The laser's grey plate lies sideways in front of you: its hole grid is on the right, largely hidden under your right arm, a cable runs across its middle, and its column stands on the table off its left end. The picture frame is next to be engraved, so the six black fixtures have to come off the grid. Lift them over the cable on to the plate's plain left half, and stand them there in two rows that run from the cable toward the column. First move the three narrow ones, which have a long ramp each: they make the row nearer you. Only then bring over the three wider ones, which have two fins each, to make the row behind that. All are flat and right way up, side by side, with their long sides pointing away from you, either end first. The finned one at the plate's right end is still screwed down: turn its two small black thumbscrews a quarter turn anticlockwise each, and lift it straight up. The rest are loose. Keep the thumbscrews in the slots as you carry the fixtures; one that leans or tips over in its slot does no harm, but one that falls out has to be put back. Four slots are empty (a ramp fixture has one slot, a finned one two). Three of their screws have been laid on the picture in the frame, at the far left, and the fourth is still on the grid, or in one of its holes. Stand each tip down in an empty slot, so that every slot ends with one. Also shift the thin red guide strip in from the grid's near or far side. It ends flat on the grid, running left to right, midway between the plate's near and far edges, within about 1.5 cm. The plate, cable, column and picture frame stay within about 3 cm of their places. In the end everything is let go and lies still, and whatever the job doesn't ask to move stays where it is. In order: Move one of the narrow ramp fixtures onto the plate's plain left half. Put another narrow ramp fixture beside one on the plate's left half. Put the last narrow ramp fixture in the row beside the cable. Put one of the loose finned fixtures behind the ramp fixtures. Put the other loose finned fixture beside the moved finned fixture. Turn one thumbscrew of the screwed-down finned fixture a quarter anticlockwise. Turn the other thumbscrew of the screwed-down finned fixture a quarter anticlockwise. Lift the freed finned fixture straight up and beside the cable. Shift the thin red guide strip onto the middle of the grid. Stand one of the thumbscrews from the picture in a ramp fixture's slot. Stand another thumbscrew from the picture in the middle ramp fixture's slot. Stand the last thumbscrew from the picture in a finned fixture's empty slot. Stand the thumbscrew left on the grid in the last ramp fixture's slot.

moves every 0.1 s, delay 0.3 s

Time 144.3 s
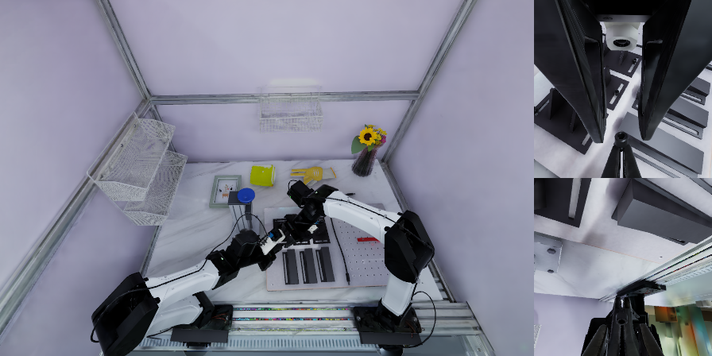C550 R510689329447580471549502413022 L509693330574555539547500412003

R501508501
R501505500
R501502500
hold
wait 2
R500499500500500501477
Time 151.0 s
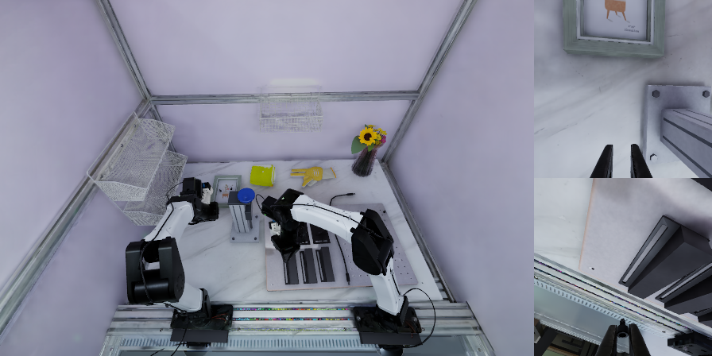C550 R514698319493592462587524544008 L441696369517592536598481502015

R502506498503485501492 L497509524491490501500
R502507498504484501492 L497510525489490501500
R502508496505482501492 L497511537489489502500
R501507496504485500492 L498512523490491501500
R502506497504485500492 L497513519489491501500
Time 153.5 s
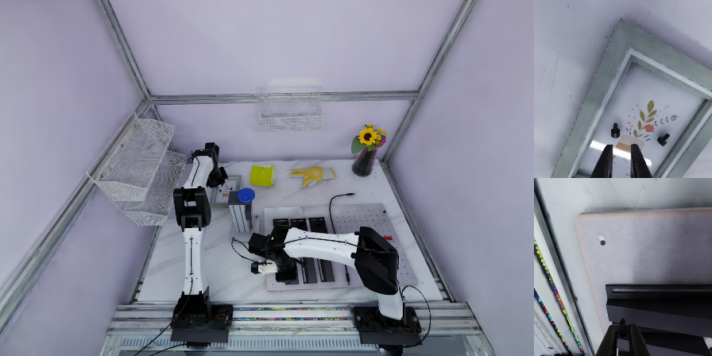C550 R515709311512599494497507600008 L437710416502599516590492543015

R496501502503494504492 L500502498
R497502501503495504492 L500502498
R498500501502496503492 L500502499
R497497501502497503492
R496494501502498503492
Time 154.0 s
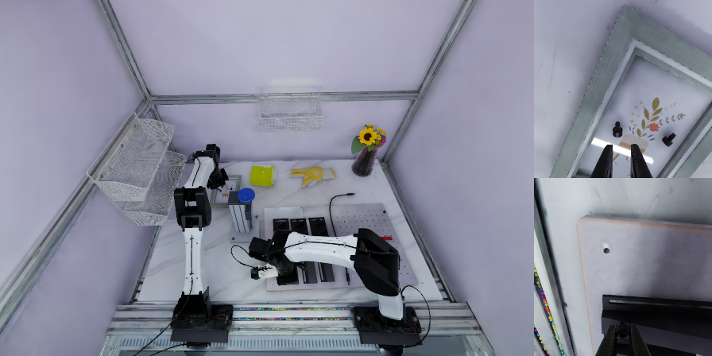C550 R514712311510599498486504599008 L438711415501599514590493543015

R497494501502498503492
R497494501502498503492
R498494501502498503492
R499494501501498502492
R499496500
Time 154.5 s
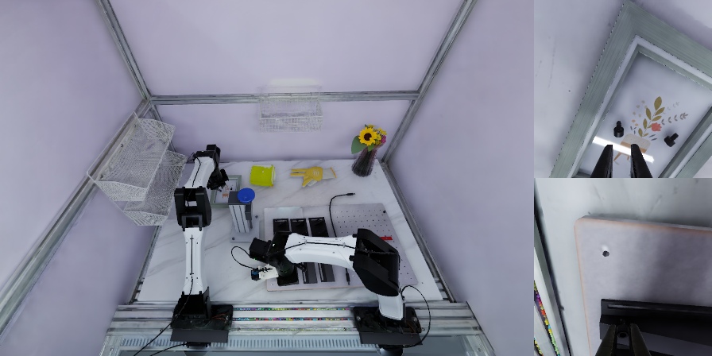C550 R514713311510600499485503599008 L438712414501599513590494543015

hold
hold
hold
R500503500 L498503500
R500507500 L495506500
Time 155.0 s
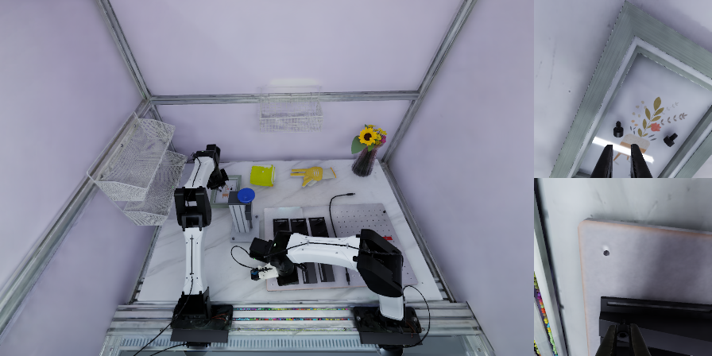C550 R513711311508600500483501599008 L438712414501599513590494543015

R500510500 L496509500
R501513500 L496511499
R500511500 L497510498
R500509500 L497509499
R500507500 L497508501
R501507500 L497510501
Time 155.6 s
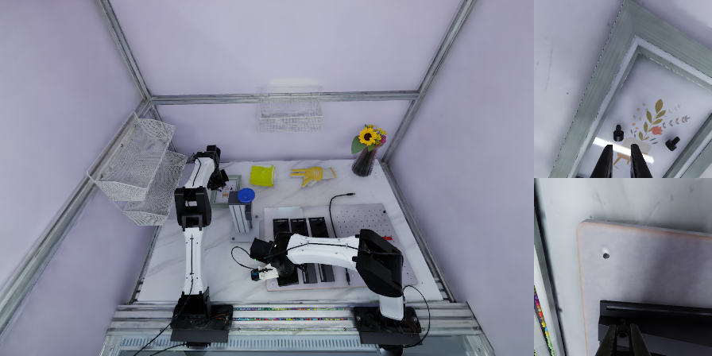C550 R513713311507600500483501599008 L438714414501599513590494543015

R502507500 L497511500
R502507500 L498509500
R502507499 L498506500
R502506499 L497504500
R502506500 L497504499
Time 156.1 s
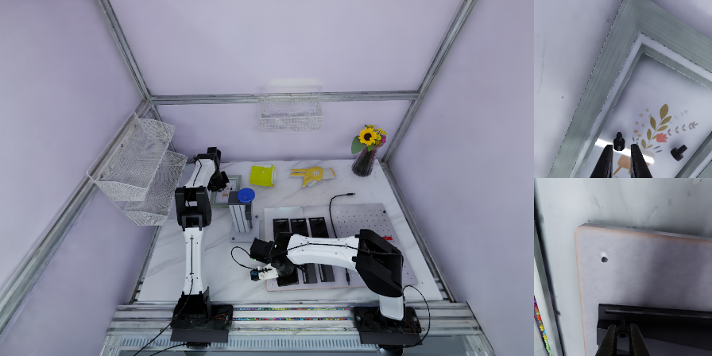C550 R513713312506600501483500599008 L438716414501599513590494543015

R501505500 L497504499
R501503500 L498504498
L498502499
L498500500
L498498501
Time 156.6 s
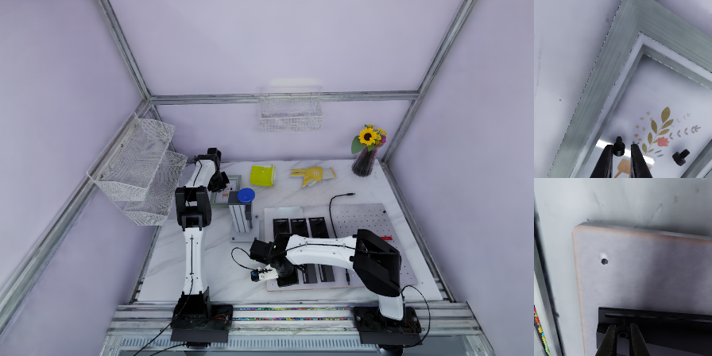C550 R513715311508600500483501599008 L438717414501599513590494543015

L498498501
L498498501
L498498501
L498498501
L498498501
L499498501
L499498501
L499498500
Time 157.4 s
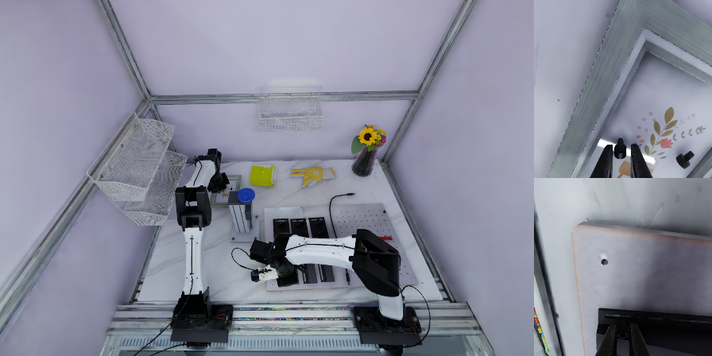C550 R513715311508600500483501599008 L438718414501599513590494542015

L499498500
hold
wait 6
L499499500500500500485
L499499500500500500485
L501499500500500500493
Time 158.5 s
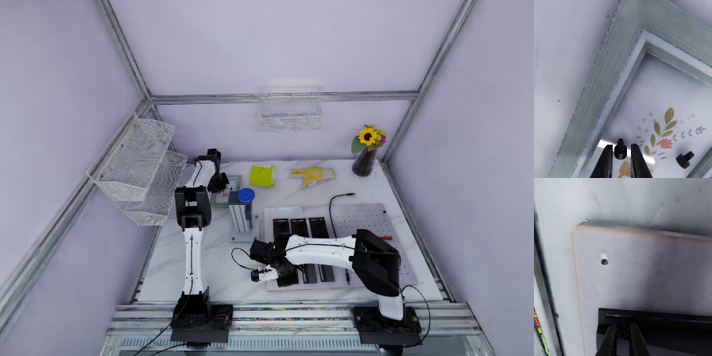C550 R513715311508600500483501599008 L437718414501599513590493542015

L503499500500501500493
L503499500500501500493
R501503500 L503495500
R501507500499500498492 L504491500
R501507500 L507491495500495500493
R500506499 L510491491500490500493
R500506499 L512492488500485500493
R500506500 L516492488501483500493
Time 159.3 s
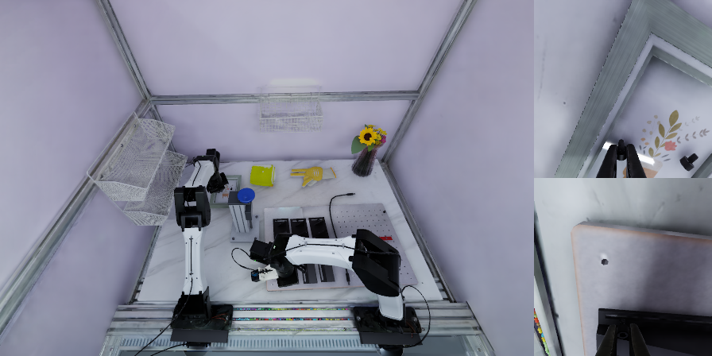C550 R513715311508600500483501599008 L436718414501599513590494543008

R501506500 L517492490502482500493
R501506500 L516492491503481500493
R500505500 L511492496503485500493
R501505500 L509492497503486500493
R501505500 L508492498504487500493
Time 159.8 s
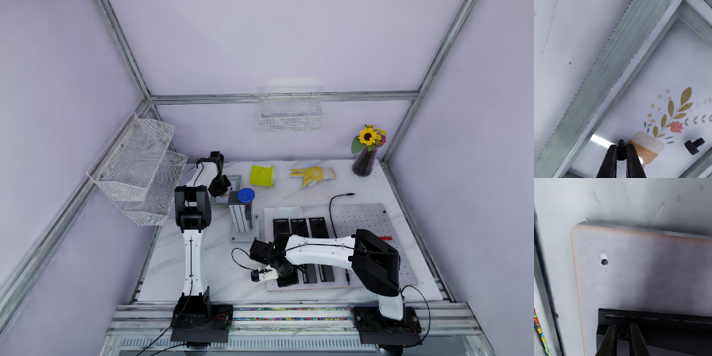C550 R513715311508600500483502599008 L440718407498599510581496558008

R500505500 L508492496503487500493
R501505499 L509492497502489500493
R500505499 L507494500503492500493
R501505500 L505496501502495500493
R501505500 L504497501502497500493
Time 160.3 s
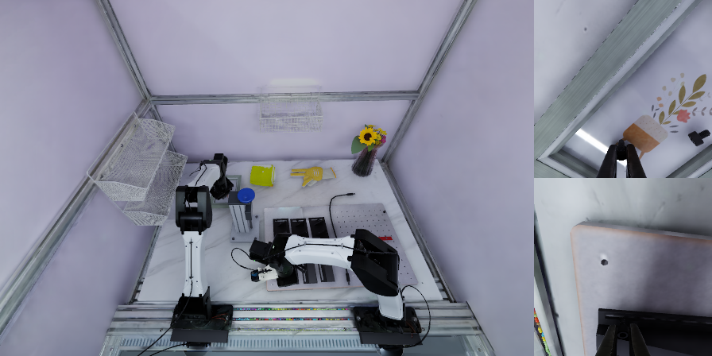C550 R513715311509600500483502599008 L442718405496599511573495568008

R501505500 L504497502
R501505500 L504499501
R501505500 L504500501
R501505499 L504500501
R500505499 L504499501
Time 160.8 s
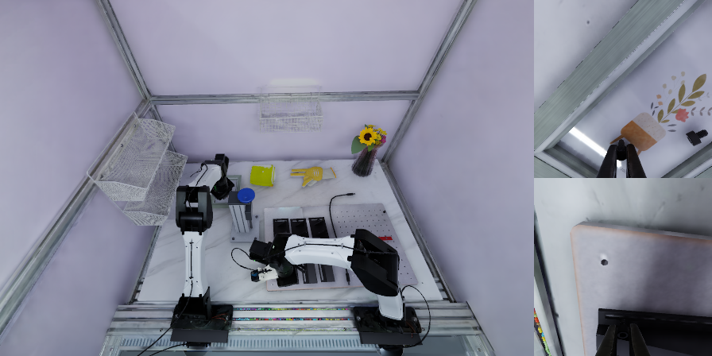C550 R513715311509600500483502599008 L442718405496599512571495571008

R501505500 L504499501
R501505500 L504499501
R501505500 L504500501
R500505500 L503500501
R501505500 L503500501
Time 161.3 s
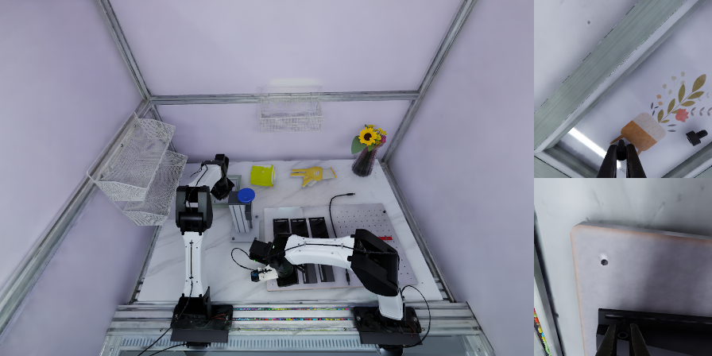C550 R513715311509600500483502599008 L442718405496599512570494571008

R501505500 L503500500
R500505499 L502500500
R501505499
R501505500
R501505500
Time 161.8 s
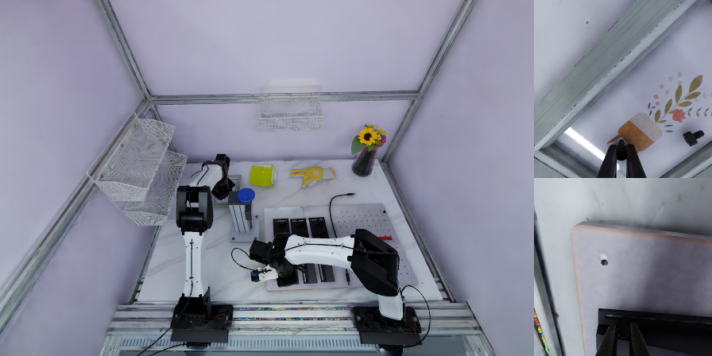C550 R513715311509600500483502599008 L443718405495599513570494572008

R501505500 L501500499500500499514
R501505500 L501500499500500499512
R501505500 L500500499499500500509
R501505500 L499500497
R501505499 L499500497
R500505499 L499500498
R498498500 L495497502497501497500
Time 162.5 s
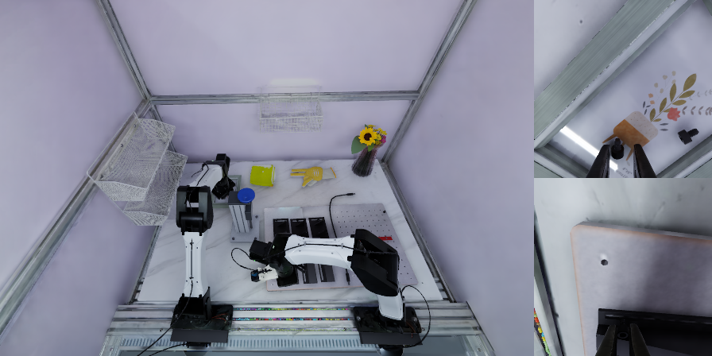C550 R513715311509600500483502599008 L444718406496599514570493571020

R497492500 L492496504494501493500
R497491500 L492498505495501493500
R497488500 L488508504492502492500
R498487500 L486517497488502492500
R498487500 L488518498488503492500
R498492500 L492518495491503495500
R499497500 L495516492493503497500
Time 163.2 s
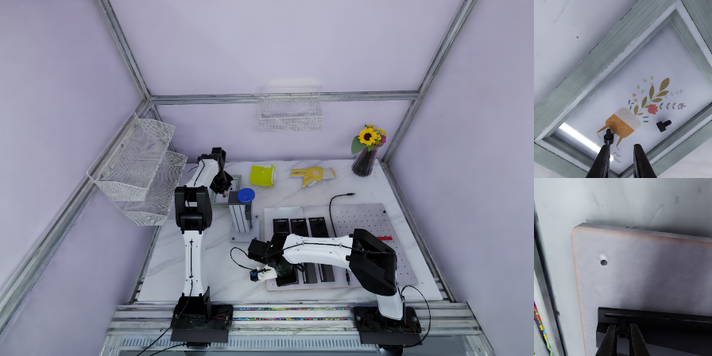C550 R513714312510599499483503598008 L443712409503599512569489571020

R499498500 L498515492494503498500
R499501500 L498516496496502499500
R499504500 L497516498497502499500
R499504500 L496516499
R499503499 L496516499
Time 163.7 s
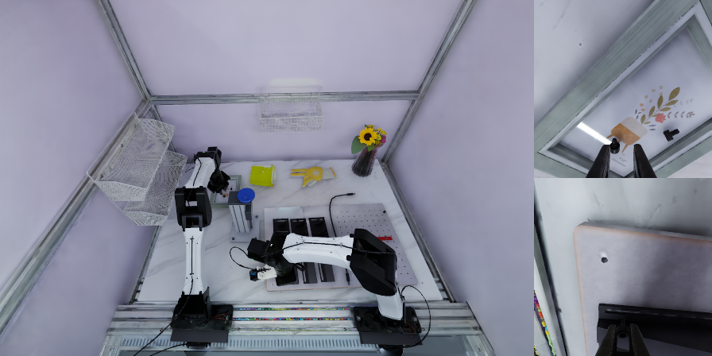C550 R513713312510599499483503598008 L441713409509599506569490571020

L496516499
L495516499
L495516499
L495515499
L496510499
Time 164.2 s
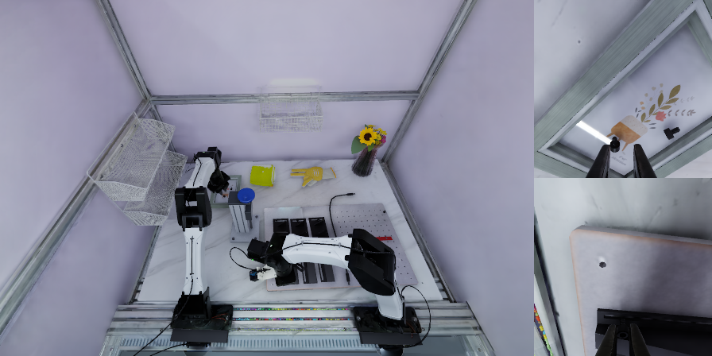C550 R513715312510599499483503598008 L441714409509599506570490571019

L497504500
R499498500
R499498500
R500498500
R500498500
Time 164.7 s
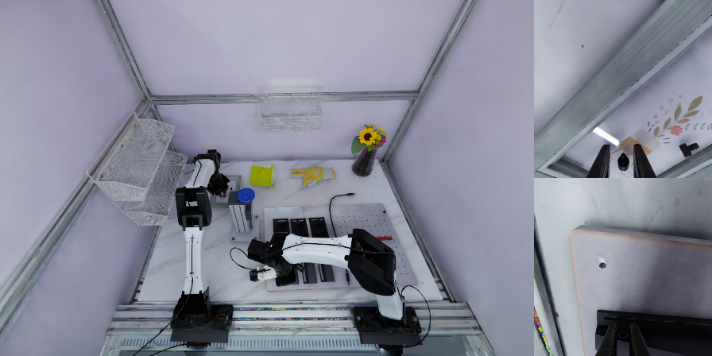C550 R513715312510599499483503598008 L440718408509600502570492570019

R500498500
R499497500
R499497500
R499497500
R499497500
R499498500
R499497500
R499498500
R500498501
R500498501
R500498501
R500498500
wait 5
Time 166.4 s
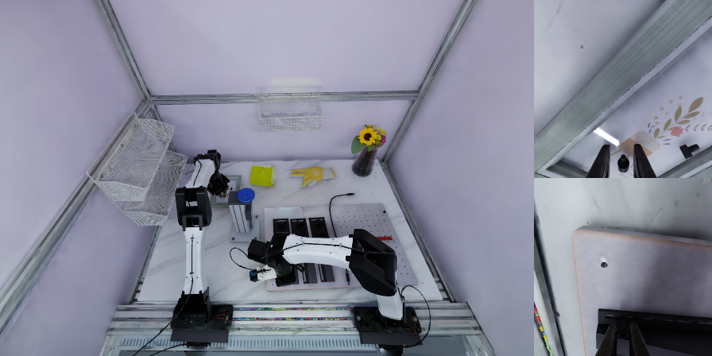C550 R513714311510600499483502598008 L440718408509600503571492570019

R501504500 L503498500
R501506500499501498492 L505498500
R501507500 L505498500
R500506500 L503499500
R500506500 L503500500
R500506500 L503500500
R500506500 L503499501
R500506500 L503499501
R500506500 L503499501
R500505500 L503499501
